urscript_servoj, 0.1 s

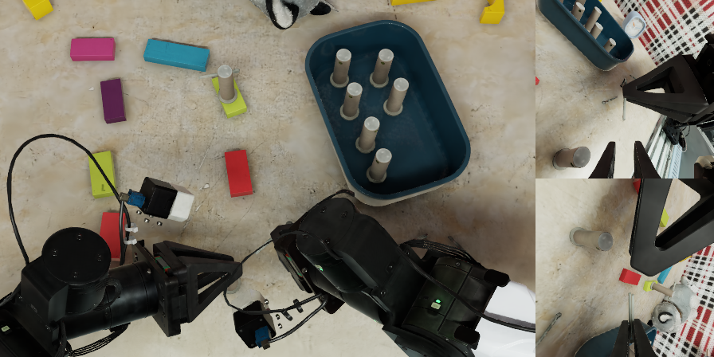R joints 58 74 40 -12 9 -80, 210 -15 125, 49 52 -70, 52 47 72, 3. L joints -42 56 12 21 25 -33, 174 48 125, 32 -87 -37, -58 -49 65, 15. Camera -2 0 853, 36 0 -93, 0 -100 0
servoj([1.0142, 1.2829, 0.7027, -0.2023, 0.1500, -1.3963]) # right
rq_move(246) # right
servoj([-0.7334, 0.9839, 0.2084, 0.3596, 0.4443, -0.5820]) # left
rq_move(212) # left

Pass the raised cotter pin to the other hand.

servoj([1.0261, 1.2694, 0.7247, -0.1624, 0.1634, -1.3811]) # right
rq_move(255) # right
servoj([-0.7365, 0.9870, 0.2276, 0.3969, 0.4000, -0.5951]) # left
rq_move(213) # left
